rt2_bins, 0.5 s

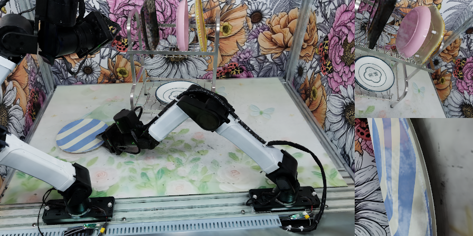R 299 283 23, 45 79 -41, -21 -35 -91, 33. L 159 164 490, 84 -49 -24, -28 -76 58, 36. Camera -556 42 763, 79 -4 -61, -6 -100 -1

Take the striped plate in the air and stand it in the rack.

0 128 127 142 126 129 128 255 128 128 128 128 128 128 154
